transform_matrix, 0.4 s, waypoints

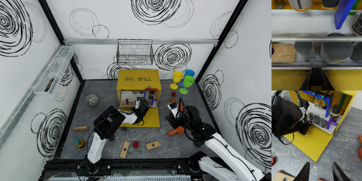R 255 -162 194, 65 44 -62, 57 -82 0, 42. L 412 26 30, 78 -1 -63, -1 -100 0, 16. Camera -119 63 901, 64 -2 -77, -1 -100 1
right matrix: 0.507 0.566 0.650 0.255 0.349 -0.825 0.445 -0.162 0.788 0.002 -0.616 0.194; gripper: 0.042
left matrix: 0.627 -0.012 0.779 0.412 -0.008 -1.000 -0.010 0.026 0.779 0.000 -0.627 0.030; gripper: 0.016

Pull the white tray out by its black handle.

right matrix: 0.508 0.566 0.649 0.254 0.350 -0.824 0.445 -0.161 0.787 0.001 -0.617 0.194
left matrix: 0.645 0.006 0.764 0.354 0.003 -1.000 0.005 0.031 0.764 -0.001 -0.645 0.028; gripper: 0.000
